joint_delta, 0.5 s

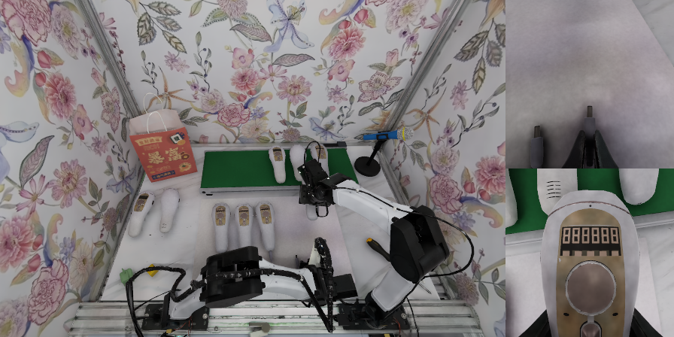R joints 29 98 72 -40 16 32, 371 -154 104, 47 -7 -88, -12 -99 1, 59. L joints -85 125 83 -29 -45 -65, 161 -139 29, 73 -16 -67, -20 -98 1, 9. Camera -136 62 875, 64 1 -76, 0 -100 -1

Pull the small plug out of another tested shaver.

R474491493510488471475 L501504493507498503491
